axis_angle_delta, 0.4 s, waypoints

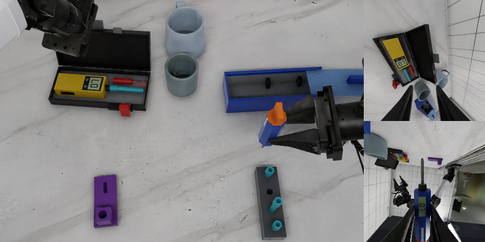R 269 -148 191, 3 94 -34, -99 -1 -12, 28. L 483 187 179, 49 -7 -87, 83 -27 49, 43. Camera 10 -4 703, 47 1 -88, 0 -100 -1

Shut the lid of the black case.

right position: -1.0 -2.1 -0.3; rotation: 0.64 0.77 -0.05 7.9; gripper: 2.3
left position: 4.1 0.6 -1.4; rotation: -0.37 0.40 0.84 11.3; gripper: 4.3
